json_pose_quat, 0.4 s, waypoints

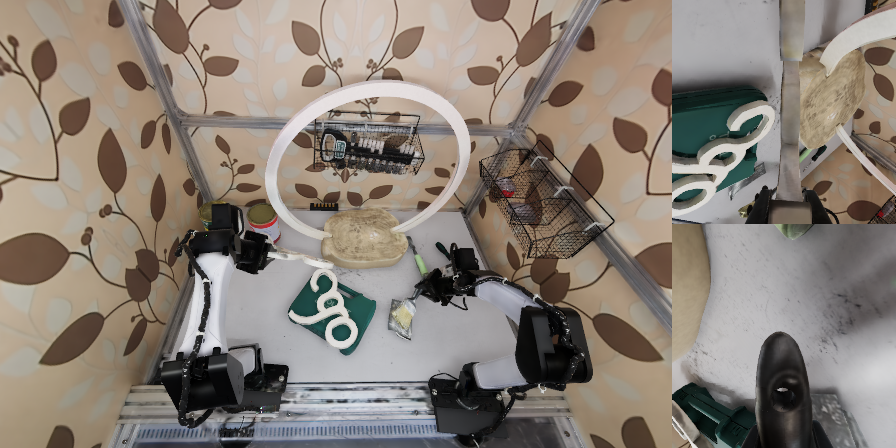R 292 -200 75, 30 50 -82, -55 -61 -57, 25. L 260 275 261, 50 -40 -77, 78 -16 60, 17. Camera -176 90 909, 66 1 -75, 7 -100 4
{"right": {"position": [0.292, -0.200, 0.075], "rotation": [0.297, -0.896, 0.326, -0.057], "gripper": 0.025}, "left": {"position": [0.260, 0.275, 0.261], "rotation": [0.329, 0.758, 0.556, 0.091], "gripper": 0.017}}

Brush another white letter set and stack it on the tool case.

{"right": {"position": [0.292, -0.199, 0.075], "rotation": [0.297, -0.896, 0.326, -0.056], "gripper": 0.014}, "left": {"position": [0.229, 0.202, 0.273], "rotation": [0.415, 0.831, 0.319, 0.186], "gripper": 0.000}}
